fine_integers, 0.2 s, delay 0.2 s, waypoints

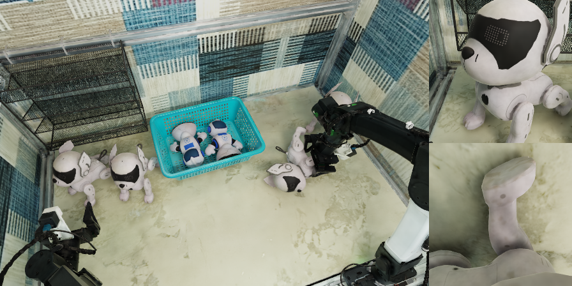R 356 -270 66, 4 16 -99, -97 24 0, 91. L 406 469 118, 99 -7 -10, -7 -100 2, 91. Camera 35 182 823, 54 -19 -82, -32 -95 1
35599,-26974,6611,-18555,23675,1534,9080,40574,46927,11762,22843,-607,20596,9082

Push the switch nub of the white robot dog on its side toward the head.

35544,-28060,7217,-19530,23154,1623,9220,40577,46944,11666,22889,-585,20560,9216
